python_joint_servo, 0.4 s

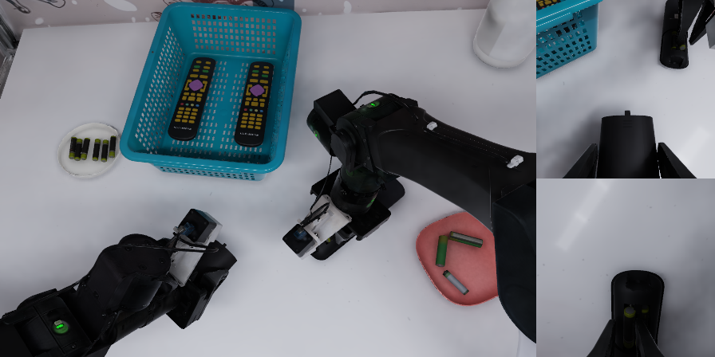R joints 32 116 83 -60 -10 -100, 285 -91 37, -16 14 -98, 75 66 -3, 16. L joints -45 61 20 -2 -5 -5, 216 102 76, 57 -47 -67, -63 -78 0, 50. Camera 10 -15 724, 47 4 -88, 3 -100 -3
right.servo_j([0.558, 2.016, 1.440, -1.053, -0.182, -1.748])
right.gripper.move(0.016)
left.servo_j([-0.788, 1.056, 0.354, -0.027, -0.084, -0.083])
left.gripper.move(0.050)

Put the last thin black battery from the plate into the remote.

right.servo_j([0.662, 1.967, 1.422, -1.021, 0.026, -1.602])
right.gripper.move(0.015)
left.gripper.move(0.047)
